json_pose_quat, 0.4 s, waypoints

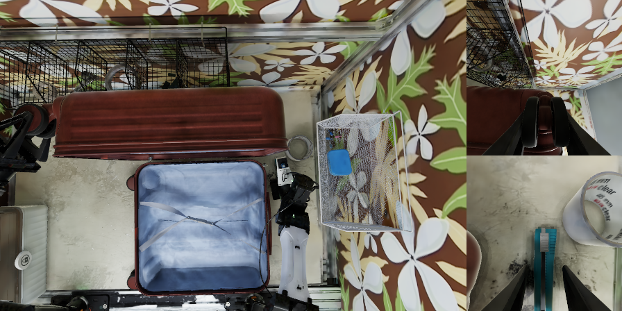R 441 -415 17, 54 -1 -84, 17 -98 11, 50. L 546 108 484, 75 -66 -2, 3 0 100, 46. Camera 449 -241 933, 7 0 -100, -2 -100 0
{"right": {"position": [0.441, -0.415, 0.017], "rotation": [0.031, 0.955, 0.098, 0.279], "gripper": 0.050}, "left": {"position": [0.546, 0.108, 0.484], "rotation": [0.641, 0.648, 0.299, 0.282], "gripper": 0.046}}

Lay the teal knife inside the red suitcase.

{"right": {"position": [0.438, -0.415, 0.014], "rotation": [0.032, 0.957, 0.097, 0.271], "gripper": 0.030}, "left": {"position": [0.553, 0.122, 0.487], "rotation": [0.633, 0.638, 0.316, 0.304], "gripper": 0.001}}
